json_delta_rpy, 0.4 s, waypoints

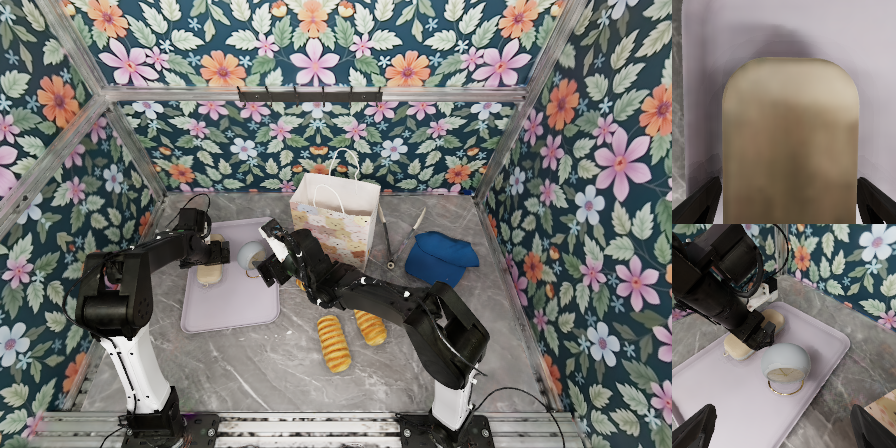R 364 102 196, 59 69 -42, 76 -65 -1, 93. L 457 323 28, 42 4 -91, 14 -99 2, 94. Camera -105 -61 893, 63 0 -78, 0 -100 0

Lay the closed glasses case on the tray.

{"right": {"position": {"x": 0.0, "y": 0.0, "z": -0.1}, "grip": 1.00}, "left": {"position": {"x": -19.0, "y": -1.7, "z": 74.0}, "rotation": {"roll": 0.0, "pitch": 1.7, "yaw": 0.1}}}
